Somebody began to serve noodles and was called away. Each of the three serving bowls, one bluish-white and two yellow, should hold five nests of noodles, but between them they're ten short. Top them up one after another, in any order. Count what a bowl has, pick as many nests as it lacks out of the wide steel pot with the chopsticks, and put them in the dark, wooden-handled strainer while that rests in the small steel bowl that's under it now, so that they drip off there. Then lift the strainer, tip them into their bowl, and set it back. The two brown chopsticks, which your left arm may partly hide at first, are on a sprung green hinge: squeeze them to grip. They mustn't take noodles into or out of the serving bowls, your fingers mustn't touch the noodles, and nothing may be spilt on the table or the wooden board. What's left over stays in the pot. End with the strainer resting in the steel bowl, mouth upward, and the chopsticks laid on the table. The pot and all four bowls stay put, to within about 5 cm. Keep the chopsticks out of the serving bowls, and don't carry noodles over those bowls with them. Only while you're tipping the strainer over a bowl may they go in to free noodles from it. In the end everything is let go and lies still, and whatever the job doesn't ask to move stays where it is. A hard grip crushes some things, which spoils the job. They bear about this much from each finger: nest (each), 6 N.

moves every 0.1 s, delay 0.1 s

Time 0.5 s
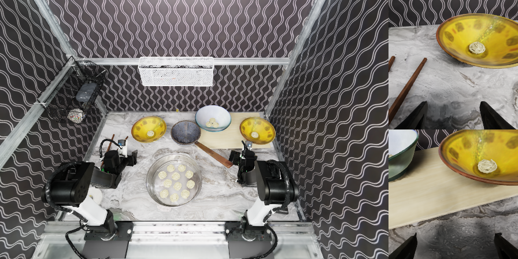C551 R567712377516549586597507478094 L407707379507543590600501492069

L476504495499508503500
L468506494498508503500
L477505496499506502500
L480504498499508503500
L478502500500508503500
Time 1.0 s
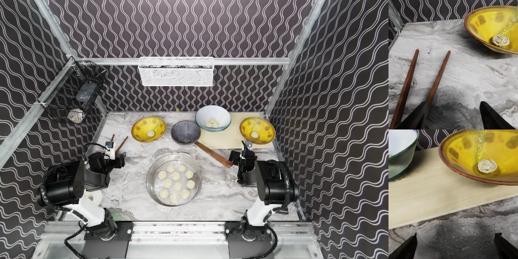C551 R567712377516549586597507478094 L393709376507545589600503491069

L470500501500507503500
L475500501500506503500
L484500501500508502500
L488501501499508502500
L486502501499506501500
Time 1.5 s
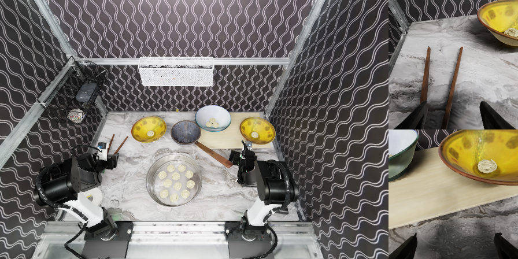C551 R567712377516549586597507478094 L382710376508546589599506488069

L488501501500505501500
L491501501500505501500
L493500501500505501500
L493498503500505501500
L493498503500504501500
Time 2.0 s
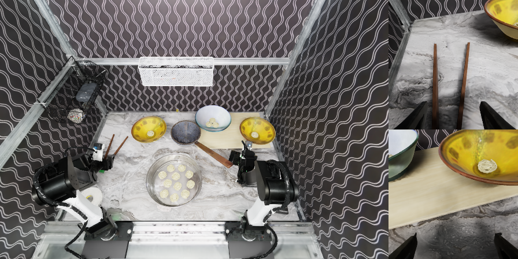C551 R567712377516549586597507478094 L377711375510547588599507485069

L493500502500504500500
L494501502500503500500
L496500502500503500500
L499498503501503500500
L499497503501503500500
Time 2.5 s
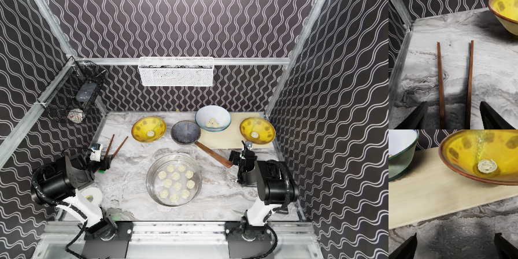C551 R567712377516549586597507478094 L374711375510548587598508484069

L499497503501503500500
L499497503
L499497504
L500498503
hold
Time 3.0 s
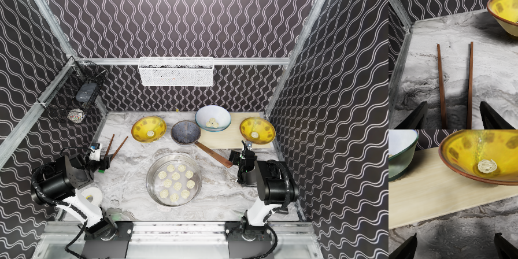C551 R567712377516549586597507478094 L374711375511547588598508483069

hold
hold
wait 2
L499503500499499499500
L499507500497499498500
L499513499495499496500
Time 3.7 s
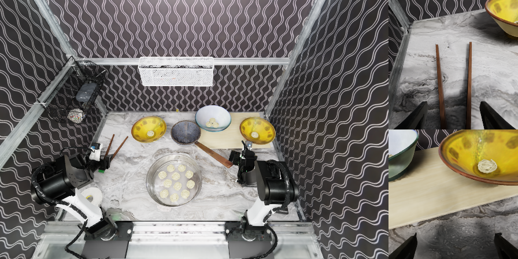C551 R567712377516549586597507478094 L375711375513547587598507482069

L499516498494498496500
L500517497494498496500
L500512497496498497500
L499509498497498498500
L498508500
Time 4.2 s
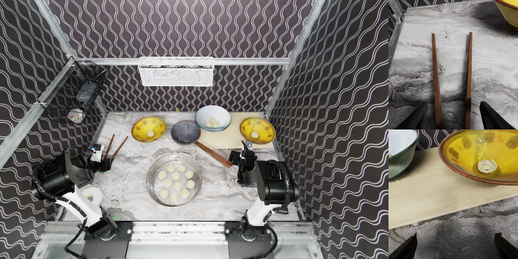C551 R567712377516549586597507478094 L375716375515552584598502481069

L498509500498498499500
L498509500
L497506501
L497504502
L496501503
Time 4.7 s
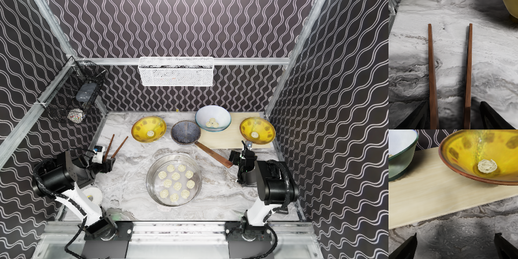C551 R567712377516549586597507478094 L375721374516554582598499481069

L496499503
L497498502
L497498502
L497498502
L497498502
L497499501
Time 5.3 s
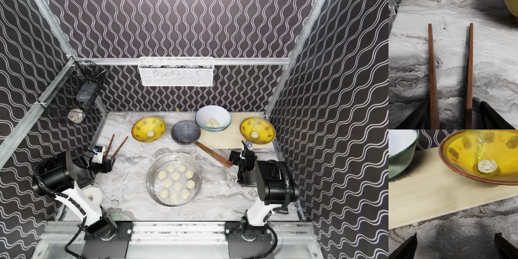C551 R567712377516549586597507478094 L375721374515554583598500482069

L498499501
hold
hold
hold
L501501499
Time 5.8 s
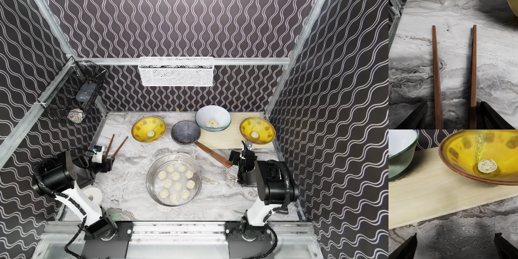C551 R567712377516549586597507478094 L374720375513553584599501483069

L501501499
hold
L501501499
hold
hold
hold
L502501499
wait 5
L501502499500500499488
L500502500500500499488
L500501500500501499476
L500500500500501500482
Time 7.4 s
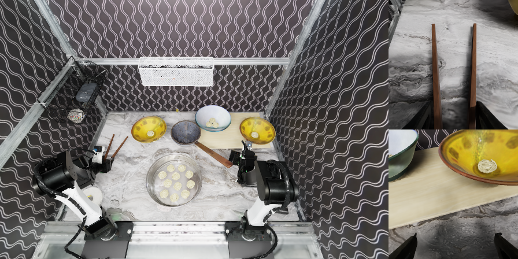C551 R567712377516549586597507478094 L374721375514553583599501483053

L500500500500501500490
hold
hold
hold
L500497500501500500500
L500494500502500501500
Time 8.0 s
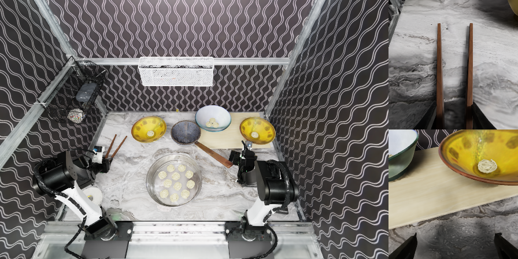C551 R567712377516549586597507478094 L374721375514553583599501483041

L502485499503500502500
L504476497504500503500
L509462491504501503500
L512451489504501504500
L520446482500502502500
L526450475496502500500
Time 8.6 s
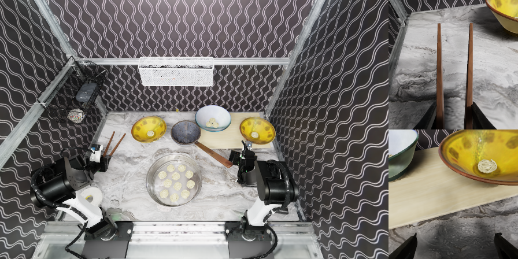C551 R567712377516549586597507478094 L376709372512550586599504483041

L535458468490503499500
L541467464486504499500
L546474464481506501500
L547474465480507504500
L544479469480508506500
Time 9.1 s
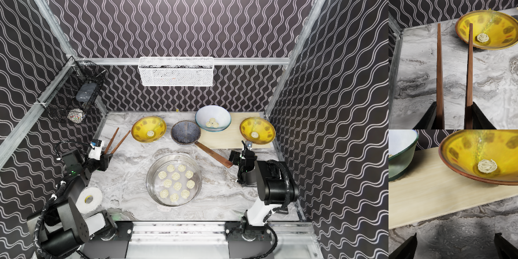C551 R567712377516549586597507478094 L391689363518555582597505475041

L540485470480507507500
L535490471480506507500
L522494477485503507500
L520491478488502507500
L523487479489503508500
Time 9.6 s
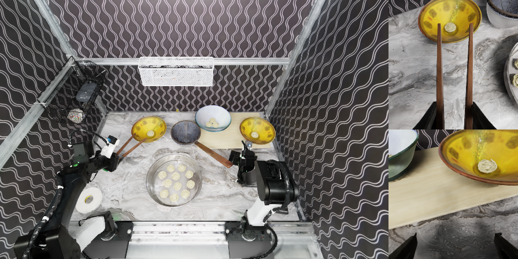C551 R567712377516549586597507478094 L408683354526571565591504459041

L529481480489504508500
L521481485492502507500
L519485484491500507500
L522490483489501507500
L530488482488503508500
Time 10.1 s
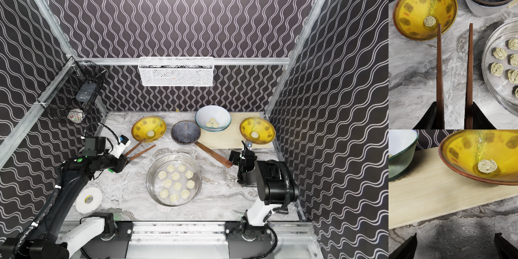C551 R567712377516549586597507478094 L421678348526581553586505449041

L521488486492501506500
L519489486492499507500
L521490484492500507500
L529488484491502508500
L521489487493501506500
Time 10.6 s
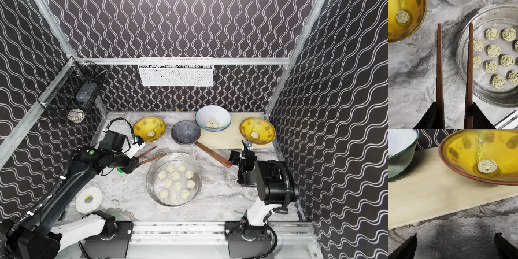C551 R567712377516549586597507478094 L435675343525589538579504439041

L519489488493500507500
L521489486492501507500
L526487486492502508500
L521489487494501506500
L513490488495500506500
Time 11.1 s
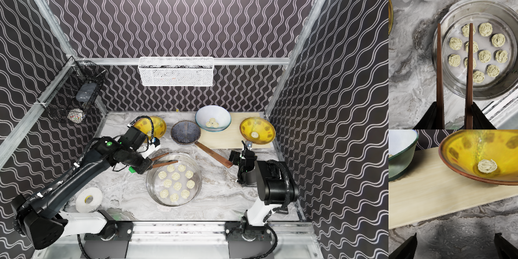C551 R567712377516549586597507478094 L449672338523594525572500431041

L508491489496499506500
L508491492497500505500
L507492493498500505500
L504493494498499504500
L503492495499499504500
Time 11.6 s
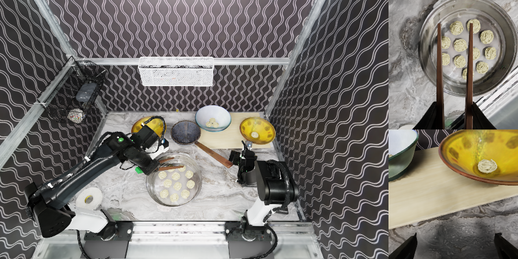C551 R567712377516549586597507478094 L455671335519597517570499428041

L502492496499499503500
L502492496500500503500
L503492496500500503500
L502493496500500503500
L500493497500499503500
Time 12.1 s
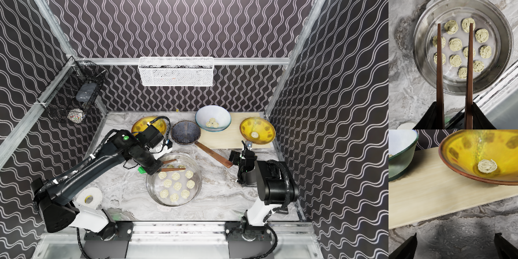C551 R567712377516549586597507478094 L459670333518597514568498427041

L497494498501498503500
L495494499501498502500
L495494499502498502500
L495494499502498502500
L496494499502498502500
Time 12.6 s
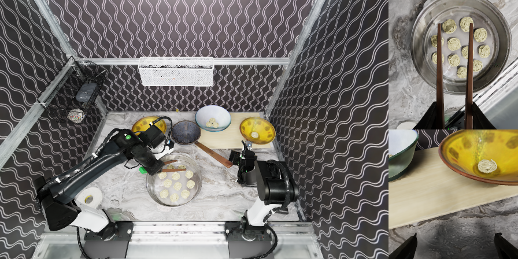C551 R567712377516549586597507478094 L459670333517598513568498427041

L496494500
L497495500
L497497500
L498498500
hold
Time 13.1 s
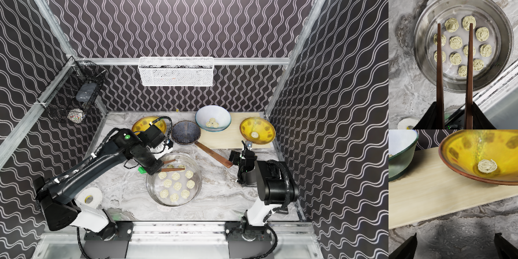C551 R567712377516549586597507478094 L458669333515598514570500428041

hold
hold
hold
hold
hold
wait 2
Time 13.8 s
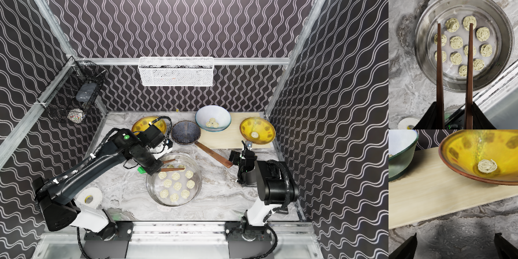C551 R567712377516549586597507478094 L458669333515598514570500428041

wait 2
L501501502500502500500
L501502503500503501500
L500504507500507502500
L499507511499510503500
L499510514498513505500
L499513517497514507500
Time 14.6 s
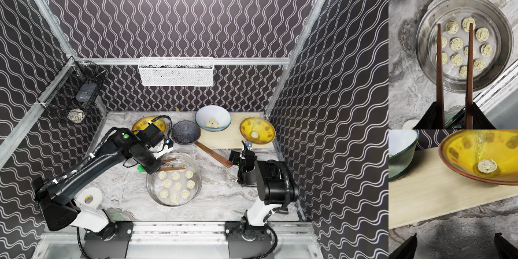C551 R567712377516549586597507478094 L458668334515598515566501425041

L500515516497516507500
L500515515496517507500
L499515514496517507500
L500514515496517507500
L500515514496516507500
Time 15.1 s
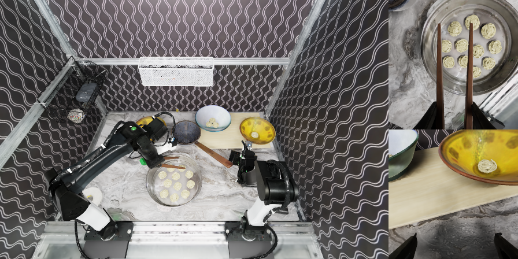C551 R567712377516549586597507478094 L458671341511599512552505415041

L499515514496516507500
L499516514496516508500
L499516515496516508500
L500518514495515508500
L499520513494514508500
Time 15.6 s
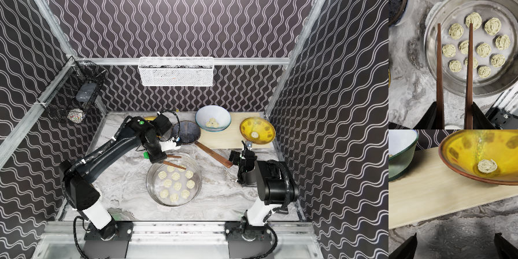C551 R567712377516549586597507478094 L460674347508599510536507407041

L498518508495510507500
L497519505494507506500
L497518503494505506500
L498518503494503505500
L498519503494502505500
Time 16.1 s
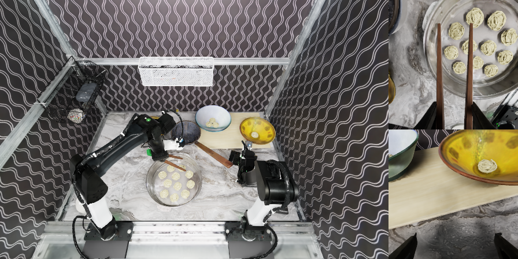C551 R567712377516549586597507478094 L461677351504600507527506404041

L497518502494502505500
L498517503494502505500
L498518503494501505500
L497517501494501505500
L495515499495501504500
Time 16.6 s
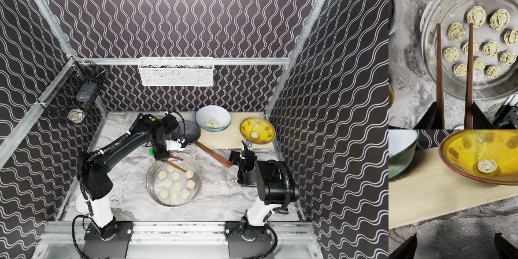C551 R567712377516549586597507478094 L462681352501600504525504403041

L495511499495501503500
L495510499496501503500
L495510499496501503500
L495510498496501503500
L496510498496500503500
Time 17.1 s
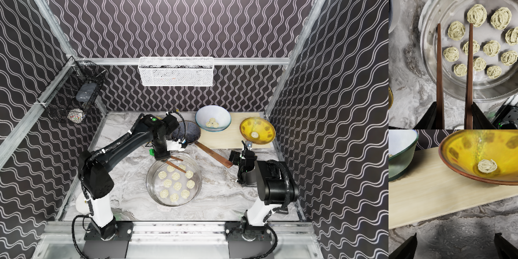C551 R567712377516549586597507478094 L462682353500600503525503403041

L497509498496500503500
L499507499497500502500
L500505500
L502501502
L503500502
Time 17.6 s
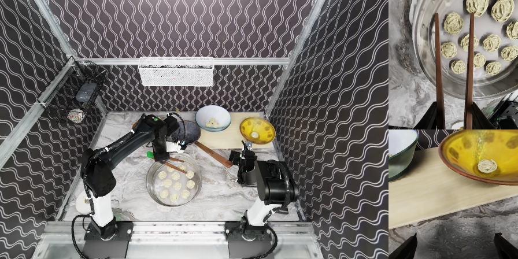C551 R567712377516549586597507478094 L461684352496600499524500403041

L503500502
L503500502
L502500501
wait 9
L496496496501500499500
L493492493
L489486486503498498500
L487480480504495497500
